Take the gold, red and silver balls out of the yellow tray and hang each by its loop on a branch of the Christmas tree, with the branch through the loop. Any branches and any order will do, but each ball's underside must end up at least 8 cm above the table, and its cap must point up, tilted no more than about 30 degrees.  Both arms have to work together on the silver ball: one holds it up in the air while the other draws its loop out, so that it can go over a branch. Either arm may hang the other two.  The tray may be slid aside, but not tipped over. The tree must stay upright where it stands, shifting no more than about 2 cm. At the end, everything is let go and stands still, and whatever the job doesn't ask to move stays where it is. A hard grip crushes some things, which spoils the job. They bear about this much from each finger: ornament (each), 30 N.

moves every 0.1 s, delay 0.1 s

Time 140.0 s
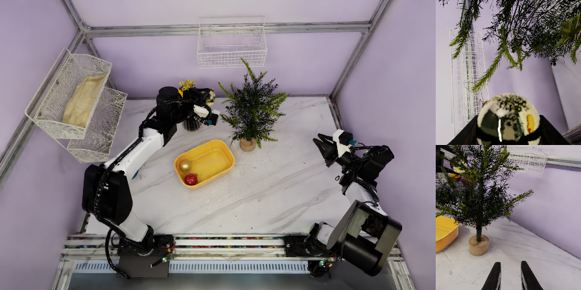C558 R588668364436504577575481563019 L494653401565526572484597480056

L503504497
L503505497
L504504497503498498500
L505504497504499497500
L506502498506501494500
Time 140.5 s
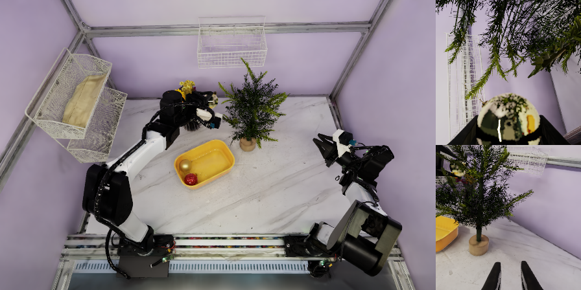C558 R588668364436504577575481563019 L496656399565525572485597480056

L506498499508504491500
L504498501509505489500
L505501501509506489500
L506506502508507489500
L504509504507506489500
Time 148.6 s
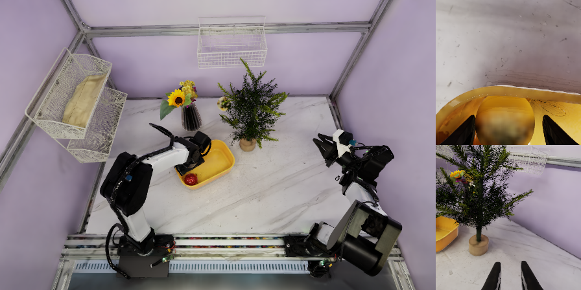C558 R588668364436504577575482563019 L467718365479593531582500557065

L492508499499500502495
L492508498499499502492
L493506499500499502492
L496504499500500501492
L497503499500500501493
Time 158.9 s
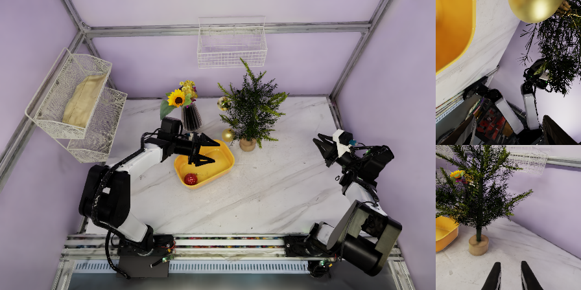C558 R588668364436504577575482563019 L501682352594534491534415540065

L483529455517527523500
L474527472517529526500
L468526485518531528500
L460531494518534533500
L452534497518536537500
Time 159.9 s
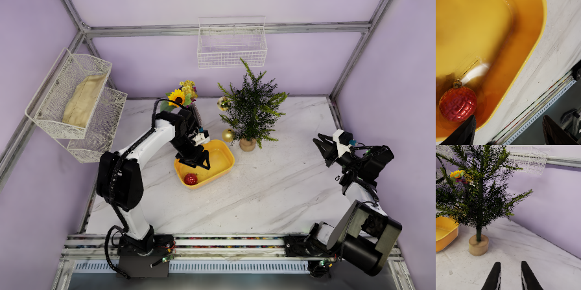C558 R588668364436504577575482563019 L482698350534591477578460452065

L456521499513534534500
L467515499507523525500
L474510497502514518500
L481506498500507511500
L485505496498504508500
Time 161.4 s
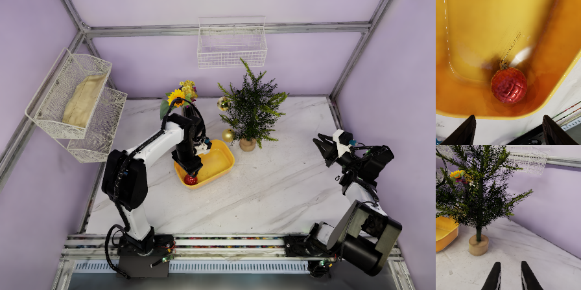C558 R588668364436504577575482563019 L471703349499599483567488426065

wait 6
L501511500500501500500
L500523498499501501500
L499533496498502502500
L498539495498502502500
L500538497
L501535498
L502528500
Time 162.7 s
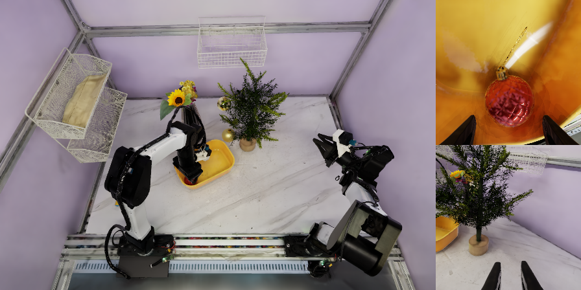C558 R588668364436504577575482563019 L470715346496598479567487427065

L502523501
L502516502
L501512501
L500509499
L500508498
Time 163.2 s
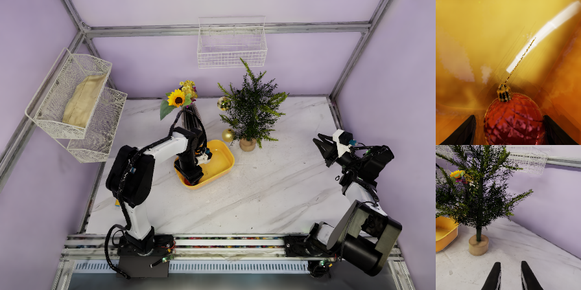C558 R588668364436504577575482563019 L471719347497598482566488426065

L499507497500501501495
L499507497500501501495
L499507497500501501492
L499505498500501501492
L500503500500501501492
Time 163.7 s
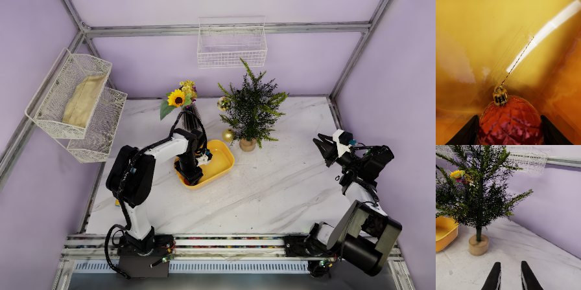C558 R588668364436504577575482563019 L471720346497598482566488426056

L500502500500500501494
L500502500500500500495
L500502500500500500495
L504484505500500500506
L507466511
L511448516
L511436515
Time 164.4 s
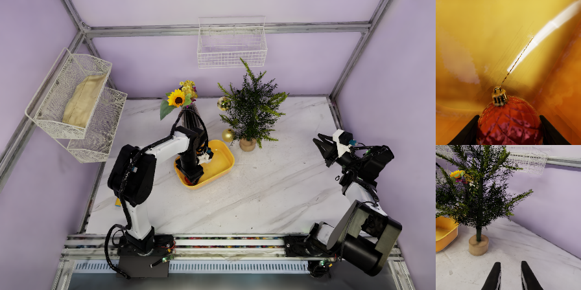C558 R588668364436504577575482563019 L473715351497599484565490425056

L518434495498489493500
L525437475497480486500
L534436462500470477500
L543426463508464470500
L550421465512461465500
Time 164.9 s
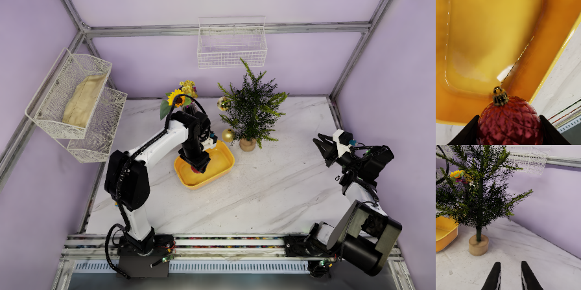C558 R588668364436504577575482563019 L483694347515598490577482439056

L555423470513460461500
L560430480515461459500
L563435491518463459500
L567440505523464460500
L569441517528463460500
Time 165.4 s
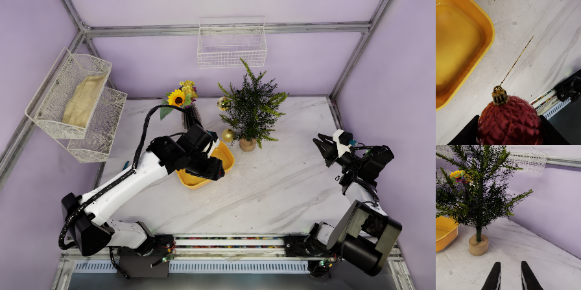C558 R588668364436504577575482563019 L502674333549586517584460463056

L571447527530462460500
L572448533532462459500
L573451536532462458500
L573456535532463458500
L571461530530466461500
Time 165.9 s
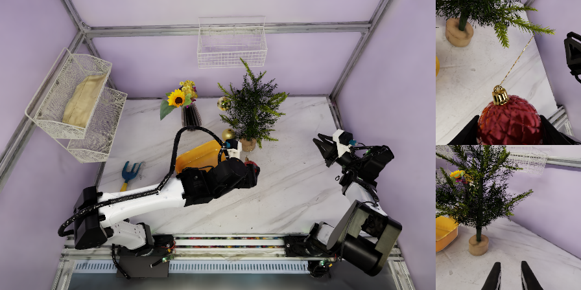C558 R588668364436504577575482563019 L535670335560550562576441474056

L568462526529468462500
L561464526525473467500
L555462526522478470500
L535463530516484477500
L520467531511489482500
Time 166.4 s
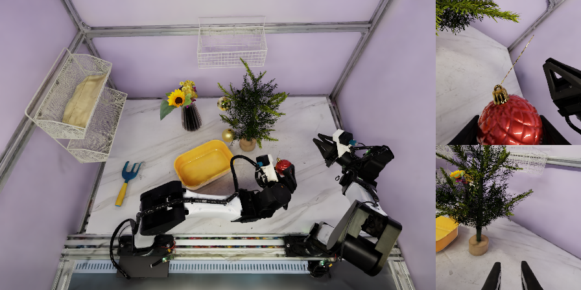C558 R588668364436504577575482563019 L563677341550518585567430475056

L506468523507493487500
L500468518505495490500
L498471513504497492500
L499474509503498493500
L499475508503498493500
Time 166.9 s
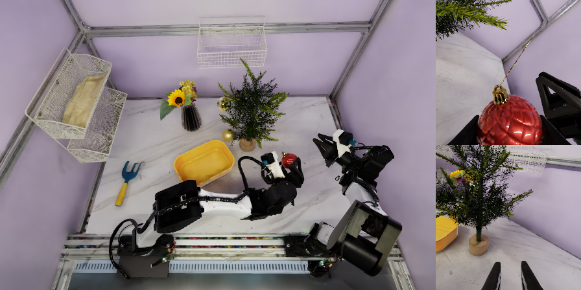C558 R588668364436504577575482563019 L565675345547512587564427475056

L499476508503498494500
L499478508503498495500
L499485505502499496500
L499491502
L499496499
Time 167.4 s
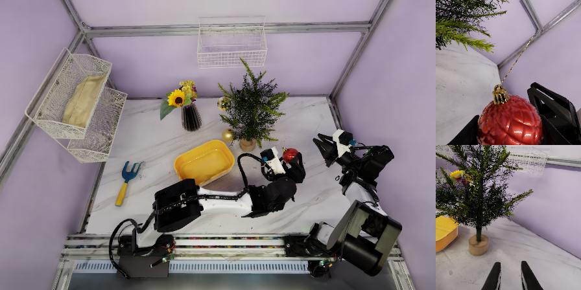C558 R588668364436504577575482563019 L565670347546508588561425475056

L500497499
L500498499
L500498499
L499498499
L500498499
L500498499
L499498499
L499498499
L500498499
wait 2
L500501501
L501505504
L499507505
L498508506
L496510507
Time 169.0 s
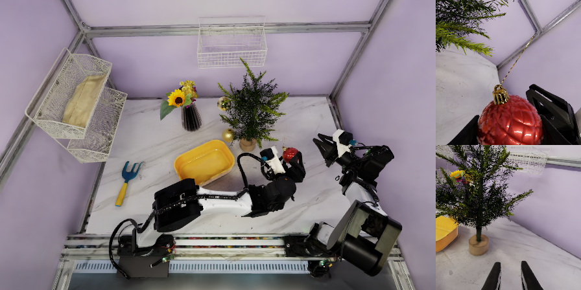C558 R588668364436504577575482563019 L565669348546507589560424475056

L495513507
L495514507
L495512506
L495510506
L495510506
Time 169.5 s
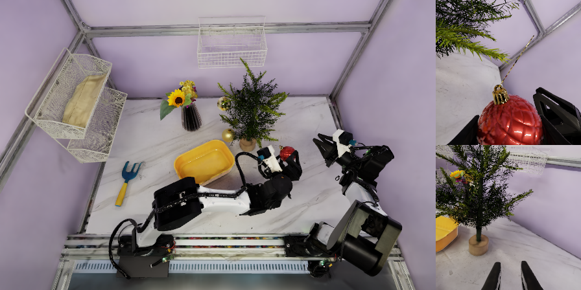C558 R588668364436504577575482563019 L563672350545507589561424475056

L495509506
L495508506
L494508506
L494508505
L493508507
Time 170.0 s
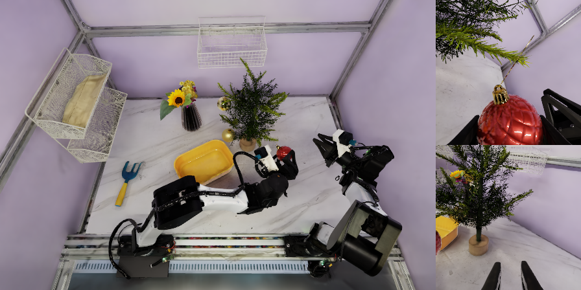C558 R588668364436504577575482563019 L561675352545508589561424476056

L492507508502501500500
L491508509505500503500
L491508509508500506500
L492510509509500508500
L492513509510500509500
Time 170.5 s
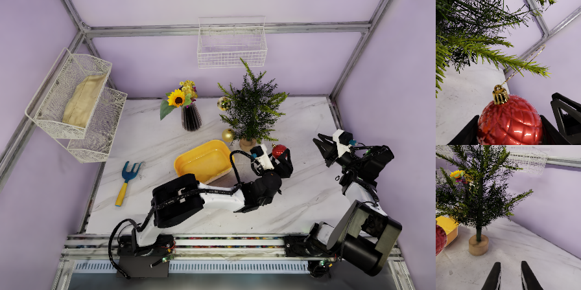C558 R588668364436504577575482563019 L557676355545504589563428472056

L492518510510499510500
L493523510510499511500
L494533510508499513500
L494541510506499514500
L496537507504500512500
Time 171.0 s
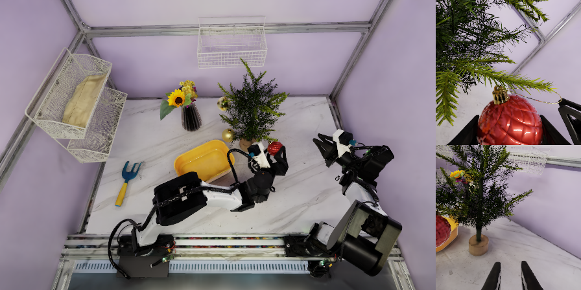C558 R588668364436504577575482563019 L554676358542497591569436466056

L499530504502501509500
L501523502501502506500
L502521501500502504500
L502523501499501505500
L502524501499501505500
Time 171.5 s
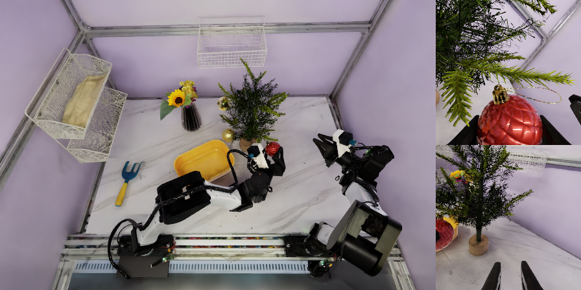C558 R588668364436504577575482563019 L553679359542496591572440464056

L501523501499501505500
L501517501499501504500
L500507500
L501498500
L500497500
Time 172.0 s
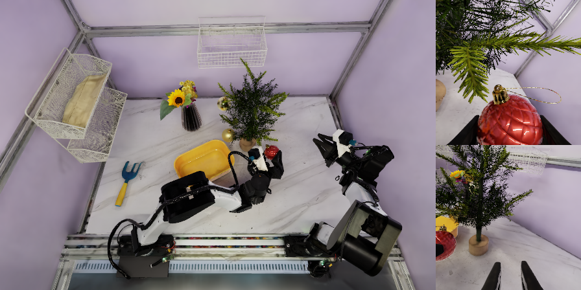C558 R588668364436504577575482563019 L553685360543499590574444464056

L500497500
L500497500
L500497500
L500497500
L500497500
L500497500
L500498500
L500498500
L512489485507507506500
L524481470515514513500
L534468453525522520500
L539459439532527524500
L531444436539529524500
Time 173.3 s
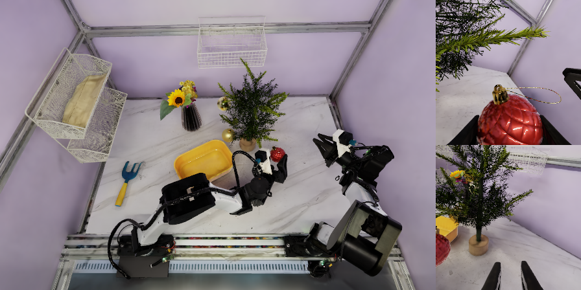C558 R588668364436504577575482563019 L559682353554494584575459448056

L520427439545529521500
L501412452548525515500
L488408460550522511500
R488492492500498499500 L471413471552518510500
R475483483501496499500 L460421477553515509500
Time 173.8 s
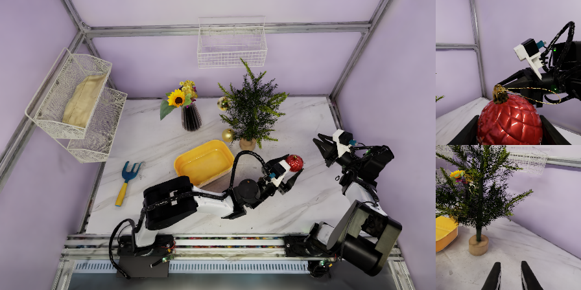C558 R588668364436504577575482563019 L561655334582472549555517418056

R458474469501492499500 L450434478553513509500
R447473460501489499500 L445443475554513509500
R442482455495486502500 L444460471553512510500
R442490454490485505500 L445473468553511511500
R443496455485483506500 L449491465550510512500
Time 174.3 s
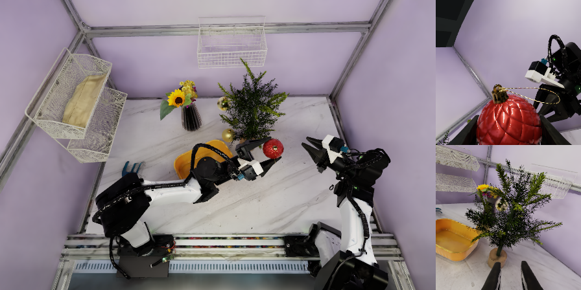C558 R569655350426502567565473572019 L540633333588458521545565438056

R444495456482481506500 L451504465548509512500
R443493456478477505500 L462512470539508511500
R443491455475474504500 L472515476530506509500
R444490450475471501500 L486512482519505506500
R447491447474469498500 L494508488510504503500
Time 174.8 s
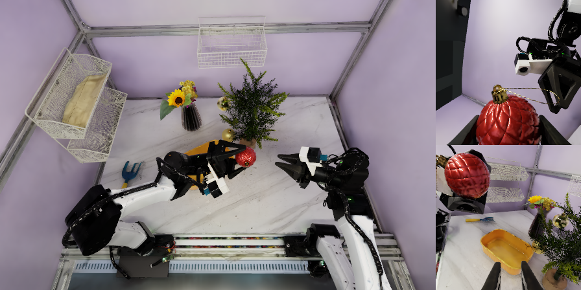C558 R540649328405507531530491595019 L522634325593465493533592479056

R458493453478473496500 L498504493504503502500
R468496460481478495500 L498502496
R484500477487488496500 L499502499
R494500489492496497500 L499502500
R499499497496500499500
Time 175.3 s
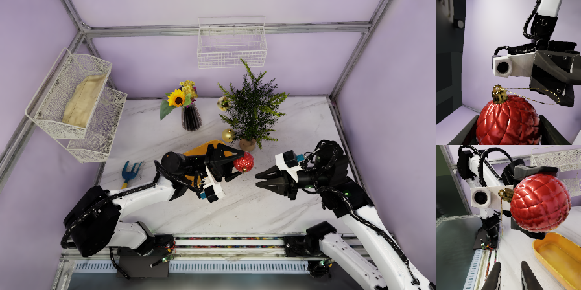C558 R527647314401514501502510599019 L521634323593466488531593483056

R500496499
R500495499
R500495499
R500495499 L501502502
R500495499 L501502502
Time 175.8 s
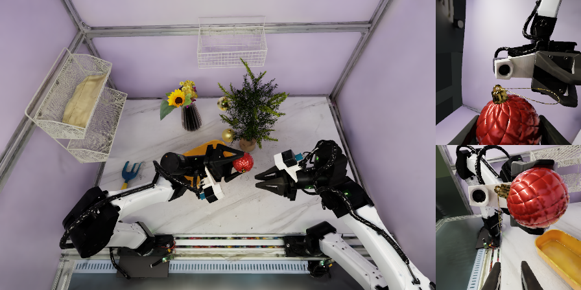C558 R527648314401515501503513599019 L521634323593467488531593483056

R500497499
hold
hold
hold
R494500496501499500500
